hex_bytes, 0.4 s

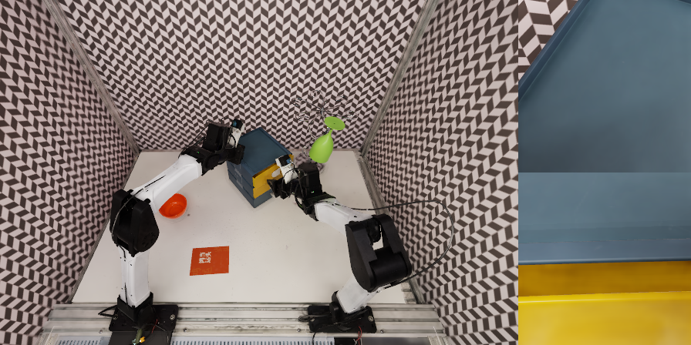R 59 699 553, -56 41 72, 80 3 60, 70. L -79 635 642, 39 57 72, 88 0 -48, 5. Camera 870, -1 77 64, 100 1 0

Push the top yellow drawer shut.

8047F482F80C7FC7E43F7800800800800800800F31
